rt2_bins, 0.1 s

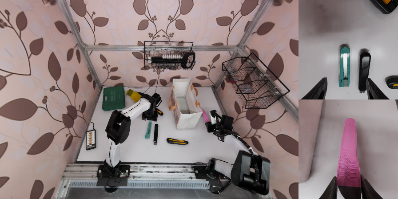R 302 -357 68, 69 4 -72, 9 -99 4, 33. L 320 76 87, 1 -4 -100, -15 -99 4, 62. Camera -127 76 891, 62 1 -78, 1 -100 -1

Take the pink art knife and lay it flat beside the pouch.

0 135 130 126 130 128 128 255 128 128 127 129 129 128 82
